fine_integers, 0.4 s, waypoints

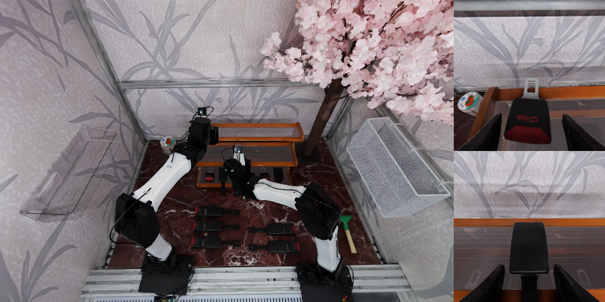R 427 41 170, 94 4 -35, 4 -100 0, 62. L 474 183 312, 91 1 -42, 2 -100 0, 70. Camera -125 51 905, 63 5 -77, 6 -100 -1
42718,4056,17032,-25595,-587,-17840,6162,47371,18326,31240,-26385,-235,-16949,7021

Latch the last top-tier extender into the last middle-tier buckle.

43156,4095,17241,-25605,-643,-17786,6176,48020,18329,30774,-26376,-226,-16723,7106
